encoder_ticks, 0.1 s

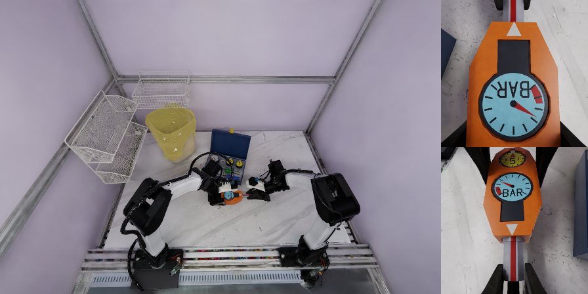R joints 13 100 48 -28 -54 -72, 258 -100 55, -8 80 -60, 100 4 -7, 20. L joints -36 100 60 -33 23 47, 252 32 55, -1 -49 -87, -100 -4 3, 68. Camera -128 64 901, 64 -2 -77, -2 -100 2
2197,3187,2598,1729,1439,1230,20,1635,3182,2734,1678,2312,2578,68

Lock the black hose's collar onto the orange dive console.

2202,3212,2565,1805,1451,1244,0,1635,3212,2702,1744,2320,2572,27
